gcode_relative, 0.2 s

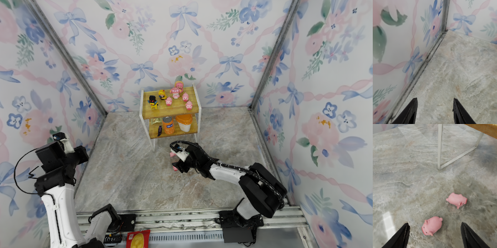R 278 -4 105, 41 71 -57, 85 -52 -3, 64. L 253 432 281, 74 34 -58, 42 -91 1, 48. Camera -100 -71 892, 62 1 -78, -3 -100 -3

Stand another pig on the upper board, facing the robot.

T1 G91 G1 X-5.8 Y2.5 Z2.7 A-0.8 B0.0 C-8.0 S64.2
T2 G91 G1 X0.0 Y0.0 Z0.0 A0.0 B0.0 C0.0 S48.6
